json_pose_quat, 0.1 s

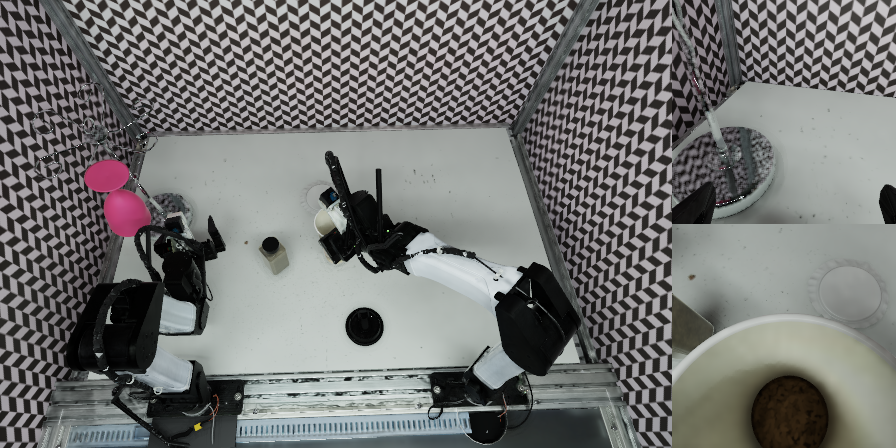R 329 -7 130, 51 46 -73, 67 -75 0, 79. L 364 335 116, 97 21 -14, 22 -98 2, 94. Camera -88 5 927, 48 -1 -88, -3 -100 0
{"right": {"position": [0.329, -0.007, 0.130], "rotation": [0.131, -0.869, -0.331, -0.343], "gripper": 0.079}, "left": {"position": [0.364, 0.335, 0.116], "rotation": [0.066, -0.749, -0.089, -0.653], "gripper": 0.094}}

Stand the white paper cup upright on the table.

{"right": {"position": [0.331, -0.004, 0.130], "rotation": [0.135, -0.866, -0.334, -0.347], "gripper": 0.077}}
